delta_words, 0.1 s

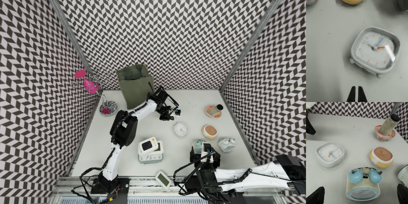R 258 647 194, 18 39 90, 98 -18 -12, 91. L 128 706 419, 65 75 -9, -32 16 -93, 3. Camera 794, -1 78 63, 100 1 0

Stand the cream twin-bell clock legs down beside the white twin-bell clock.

R right 3 up 4 near 2 tipnear 1 tipright 1 open 1 L right 6 down 4 near 5 tipnear 2 cw 1 tipright 1 close 1
